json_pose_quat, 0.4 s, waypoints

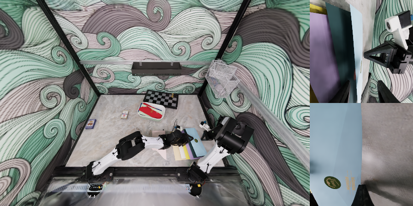R 232 -442 15, -6 42 -91, 17 -89 -42, 0. L 217 -333 43, 17 -91 -37, 8 -36 93, 44. Camera -59 -63 801, 65 0 -76, 0 -100 0
{"right": {"position": [0.232, -0.442, 0.015], "rotation": [0.217, -0.972, -0.091, 0.010], "gripper": 0.000}, "left": {"position": [0.217, -0.333, 0.043], "rotation": [0.560, 0.823, 0.079, 0.049], "gripper": 0.044}}

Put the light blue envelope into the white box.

{"right": {"position": [0.223, -0.439, 0.014], "rotation": [0.222, -0.971, -0.085, 0.038]}, "left": {"position": [0.223, -0.362, 0.043], "rotation": [0.558, 0.824, 0.089, 0.050], "gripper": 0.000}}
